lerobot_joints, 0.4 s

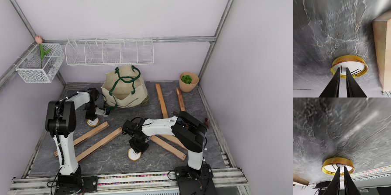R joints 58 105 63 -45 -14 103, 136 -10 27, -19 17 -97, -71 -71 1, 11. L joints -7 123 89 -58 -9 80, 390 284 22, -3 16 -99, -100 -5 2, 12. Camera -135 -24 855, 63 -7 -77, -10 -99 2
{"right_j1.pos": 58.0, "right_j2.pos": 105.2, "right_j3.pos": 62.7, "right_j4.pos": -44.6, "right_j5.pos": -14.2, "right_j6.pos": 103.0, "right_grip.pos": 11, "left_j1.pos": -6.9, "left_j2.pos": 123.0, "left_j3.pos": 88.9, "left_j4.pos": -58.0, "left_j5.pos": -9.0, "left_j6.pos": 80.0, "left_grip.pos": 12}

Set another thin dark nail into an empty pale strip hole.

{"right_j1.pos": 57.9, "right_j2.pos": 106.0, "right_j3.pos": 60.9, "right_j4.pos": -42.1, "right_j5.pos": -14.3, "right_j6.pos": 103.0, "right_grip.pos": 13, "left_j1.pos": -6.7, "left_j2.pos": 124.0, "left_j3.pos": 88.7, "left_j4.pos": -56.7, "left_j5.pos": -8.6, "left_j6.pos": 80.0, "left_grip.pos": 13}
